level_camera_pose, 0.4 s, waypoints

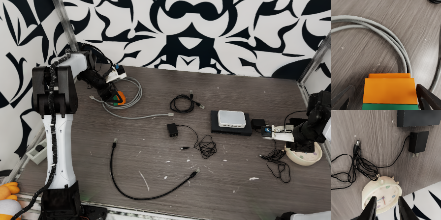R 425 620 388, 11 92 38, 13 -39 91, 34. L -215 683 659, 57 82 10, 41 -17 -90, 90. Camera 723, 0 77 64, 100 0 0
R606655347511592538513461591034 L446671415557582510541483410090

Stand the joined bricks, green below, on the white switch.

L448672414560580507539479410090
